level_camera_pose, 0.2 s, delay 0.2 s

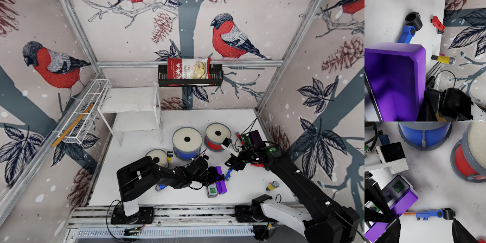R 241 702 343, -39 87 30, 63 1 77, 62. L 196 776 277, 89 44 8, 44 -90 5, 0. Camera 879, 0 76 65, 100 0 0
R560675336461587530563501577062 L549694319589544508544410505000

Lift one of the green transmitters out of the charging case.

R560675336461587530563501577063 L547690319590544508544410505000
